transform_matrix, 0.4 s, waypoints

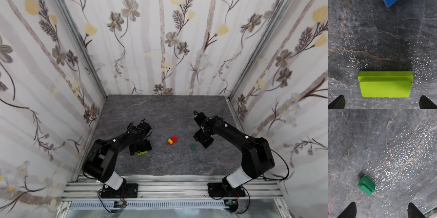R 251 -188 88, -1 1 -100, -77 -64 0, 59. L 220 201 34, -3 1 -100, 29 -96 -2, 88. Camera -125 67 899, 63 -2 -77, -1 -100 1
right matrix: 0.642 -0.767 -0.007 0.251 -0.767 -0.642 0.006 -0.188 -0.009 0.002 -1.000 0.088; gripper: 0.059
left matrix: 0.955 0.294 -0.031 0.220 0.294 -0.956 0.009 0.201 -0.027 -0.018 -0.999 0.034; gripper: 0.088

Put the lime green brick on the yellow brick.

right gripper: 0.060
left matrix: 0.951 0.309 -0.011 0.228 0.309 -0.951 0.001 0.200 -0.010 -0.005 -1.000 0.014; gripper: 0.087
